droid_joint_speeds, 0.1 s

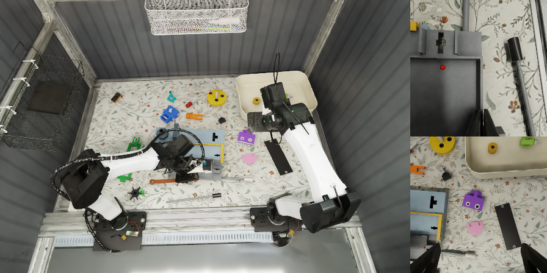R joints 15 70 79 -69 8 13, 277 -253 252, 50 0 -87, 0 -100 0, 93. L joints -52 91 50 -28 23 38, 154 4 52, -10 -50 -86, -99 9 6, 3. Camera -182 -48 959, 50 1 -86, -3 -100 -3

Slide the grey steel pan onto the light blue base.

[0.00, 0.00, 0.00, 0.00, 0.00, 0.00, 0.00, 0.07, 0.08, 0.09, -0.07, 0.06, 0.07, 0.99]
